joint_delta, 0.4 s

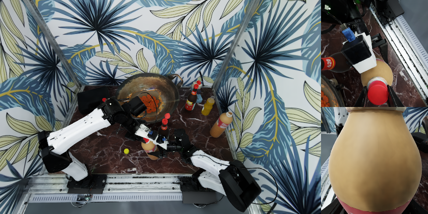R joints 35 64 16 26 -50 -21, 155 -35 148, 4 97 -25, 100 -3 4, 66. L joints -54 92 99 -78 22 61, 153 -11 260, -14 -47 -87, -89 44 -10, 28. Camera -128 -67 902, 59 -2 -81, 2 -100 4

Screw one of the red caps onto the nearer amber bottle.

R502500495504481488459 L491508503484516571472
